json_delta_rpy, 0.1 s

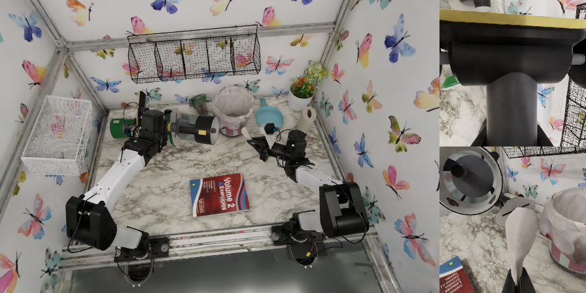R 324 -155 203, 57 81 -14, 80 -59 -12, 6. L 405 198 250, 84 3 -55, 55 -8 83, 36. Camera -187 3 970, 54 -4 -84, -10 -100 -2

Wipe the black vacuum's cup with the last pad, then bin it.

{"right": {"rotation": {"roll": 0.0, "pitch": -0.1, "yaw": -0.1}, "grip": 0.00}, "left": {"grip": 0.00}}
